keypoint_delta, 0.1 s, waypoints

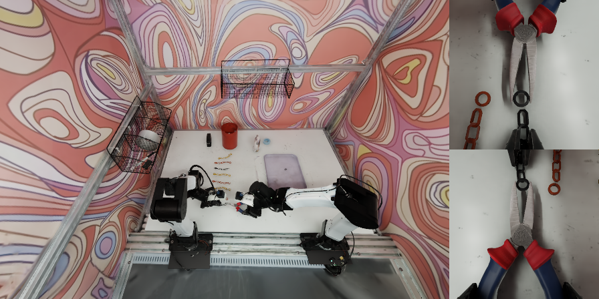R 70 848 307, -58 80 12, 20 0 98, 67. L -64 866 334, 69 71 -11, -16 0 -99, 9. Camera 880, -3 78 63, 100 4 0

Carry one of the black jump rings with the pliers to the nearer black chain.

R500504500502500506499501493 L500499502500501502499501493
